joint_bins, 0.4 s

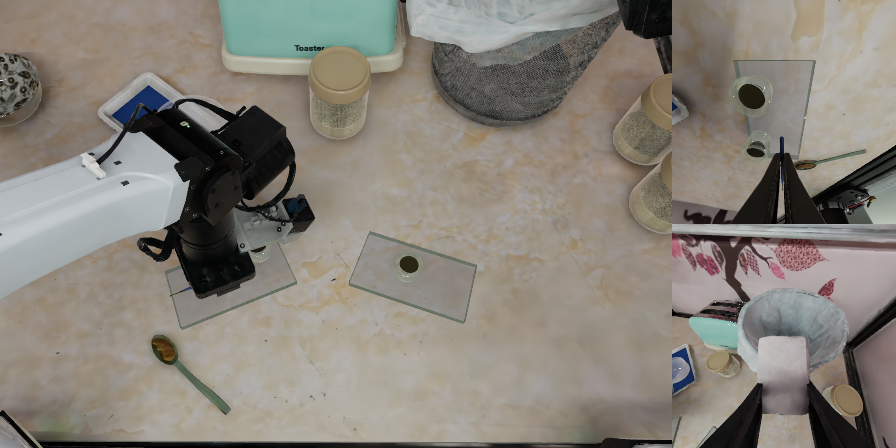R joints 1 83 88 -35 -11 -8, 432 -277 344, 85 19 -49, 23 -97 2, 44. L joints -37 100 69 -63 -2 25, 232 129 65, -1 7 -100, -89 -45 -2, 2. Camera -2 1 695, 43 -2 -90, 2 -100 3

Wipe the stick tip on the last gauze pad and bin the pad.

139 193 193 131 156 145 89 128 128 128 128 127 128 0
